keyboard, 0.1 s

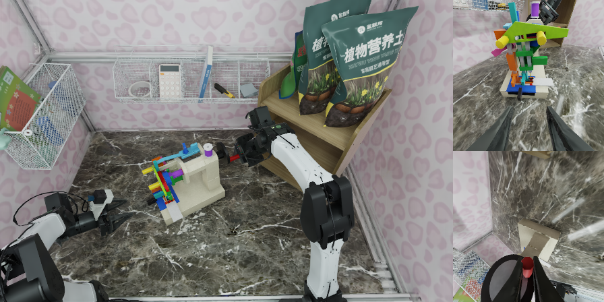R 30 705 565, -49 81 32, 41 54 -74, 16. L -329 749 391, 80 30 52, 54 1 -84, 49. Camera 879, -1 77 64, 100 1 0

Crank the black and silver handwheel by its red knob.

R> d1 f2 s3 x7
